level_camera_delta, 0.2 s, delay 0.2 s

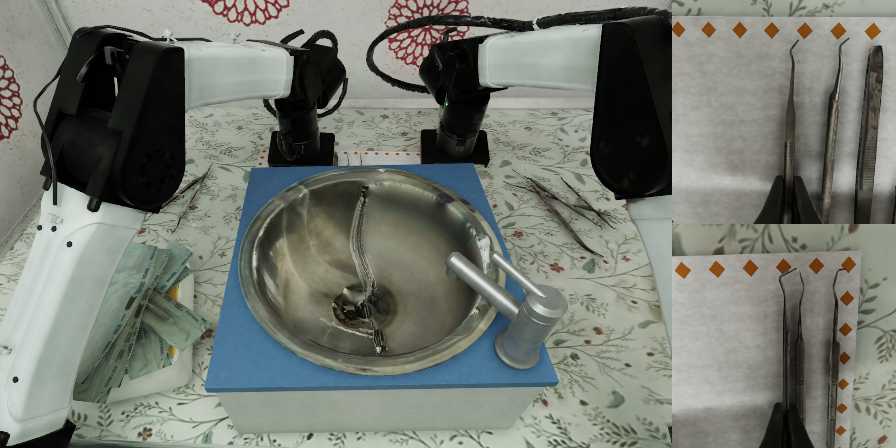R 183 463 555, 6 97 24, 99 -3 -10, 3. L -62 466 563, -1 96 28, 100 3 -5, 5. Camera 486, -1 72 70, 100 2 0

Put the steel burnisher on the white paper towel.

R489503499499496503497 L506501506502501497495
